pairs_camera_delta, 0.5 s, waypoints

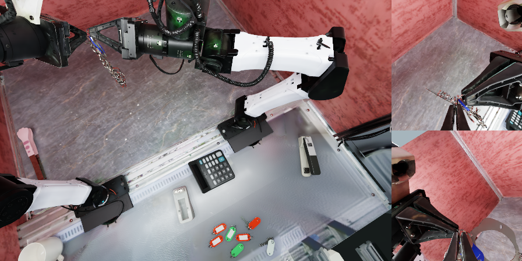R -197 -196 363, -99 -10 -8, -1 -55 84, 2. L -228 -184 352, 29 -48 83, 93 36 -12, 2. Camera 714, -2 -30 -95

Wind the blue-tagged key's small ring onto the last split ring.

R: position x=+0 y=-4 z=+7 rotation rx=-5.5 ry=-1.0 rz=-0.4 grip=-2 | L: position x=+0 y=+0 z=+0 rotation rx=+0.0 ry=+0.0 rz=+0.0 grip=-2
